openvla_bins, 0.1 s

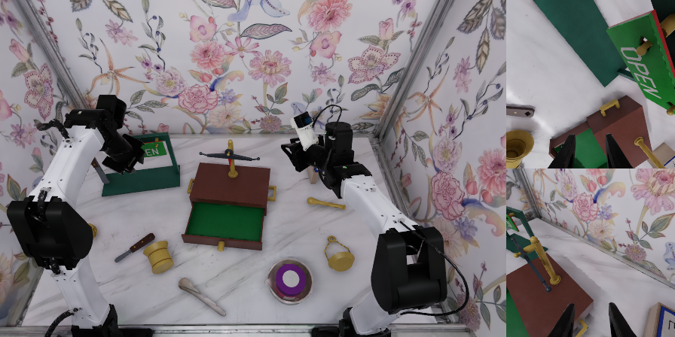R 103 -68 855, -58 -33 75, 79 -47 40, 32. L -339 -8 869, 6 38 92, 45 -84 32, 29. Camera 865, 0 -64 -77

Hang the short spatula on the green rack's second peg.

128 128 128 128 128 128 87 128 133 128 126 135 140 81
